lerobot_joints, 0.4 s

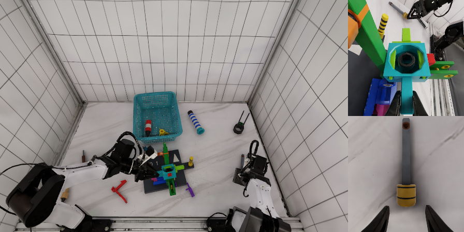R joints -25 60 22 -25 -3 -6, 210 -393 35, 43 -14 -89, -32 -95 0, 50. L joints -33 85 36 1 51 8, 198 18 107, -9 -88 -47, -85 -18 50, 14. Camera -123 -60 886, 65 0 -76, 0 -100 0
{"right_j1.pos": -25.4, "right_j2.pos": 60.0, "right_j3.pos": 22.4, "right_j4.pos": -24.9, "right_j5.pos": -3.2, "right_j6.pos": -5.9, "right_grip.pos": 54, "left_j1.pos": -33.2, "left_j2.pos": 85.0, "left_j3.pos": 35.8, "left_j4.pos": 1.0, "left_j5.pos": 51.2, "left_j6.pos": 8.1, "left_grip.pos": 15}

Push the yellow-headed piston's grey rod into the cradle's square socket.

{"right_j1.pos": -24.3, "right_j2.pos": 65.6, "right_j3.pos": 21.3, "right_j4.pos": -16.4, "right_j5.pos": -2.5, "right_j6.pos": -5.1, "right_grip.pos": 54, "left_j1.pos": -33.2, "left_j2.pos": 85.0, "left_j3.pos": 35.8, "left_j4.pos": 1.0, "left_j5.pos": 51.2, "left_j6.pos": 8.1, "left_grip.pos": 0}
